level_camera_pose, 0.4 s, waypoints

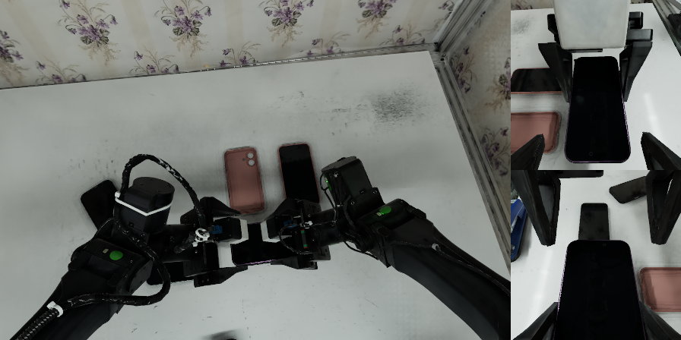R 33 669 128, -79 60 -9, -13 -3 99, 75. L -37 636 121, 81 57 14, 13 5 -99, 92. Camera 761, 0 93 37, 100 0 0
R508667282421560491487497599075 L491659280581557514513505401092

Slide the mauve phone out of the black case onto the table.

R508667282421560492487497599056 L492664280581557511513502401092
